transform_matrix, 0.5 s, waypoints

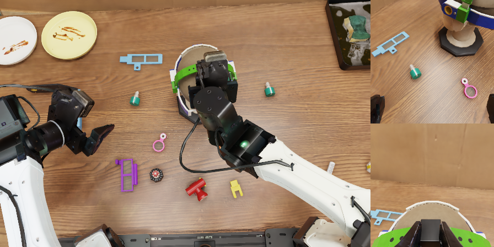R 389 -8 261, 96 11 -26, 12 -99 1, 17. L 294 250 224, 58 -57 -58, -71 -71 0, 89. Camera 36 34 888, 33 1 -94, -3 -100 -3
right matrix: 0.260 0.115 0.959 0.389 0.041 -0.993 0.108 -0.008 0.965 0.011 -0.263 0.261; gripper: 0.017
left matrix: 0.413 -0.705 0.577 0.294 -0.410 -0.709 -0.573 0.250 0.813 0.000 -0.582 0.224; gripper: 0.089

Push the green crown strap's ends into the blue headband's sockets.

right matrix: 0.294 0.133 0.947 0.388 0.072 -0.991 0.117 -0.007 0.953 0.034 -0.300 0.236; gripper: 0.000
left matrix: 0.411 -0.706 0.576 0.294 -0.411 -0.708 -0.574 0.250 0.814 -0.001 -0.581 0.224
